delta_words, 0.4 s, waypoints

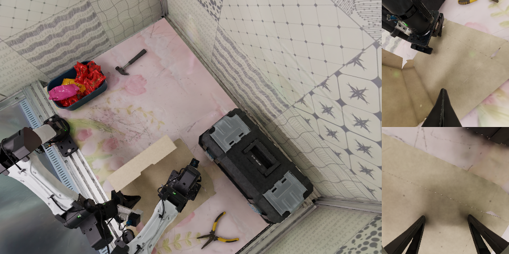R -13 922 15, 14 96 26, 88 0 -48, 80. L -198 849 -51, 69 67 29, -9 48 -88, 0. Camera 938, 1 96 26, 100 -1 0

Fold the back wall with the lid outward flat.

R left 1 down 14 near 1 tipnear 1 tipleft 1 open 1 L left 7 up 31 away 22 tipaway 8 ccw 5 tipright 3
